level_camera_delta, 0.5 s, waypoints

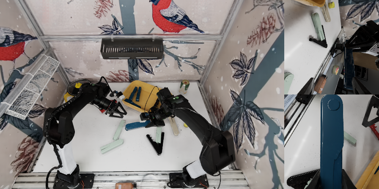R 24 681 368, -68 73 -8, -30 -17 94, 28. L -108 670 419, 83 46 -30, 41 -89 -21, 58. Camera 869, 0 76 65, 100 0 0

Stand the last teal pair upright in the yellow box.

R500502501500501500478 L517483465486505486500
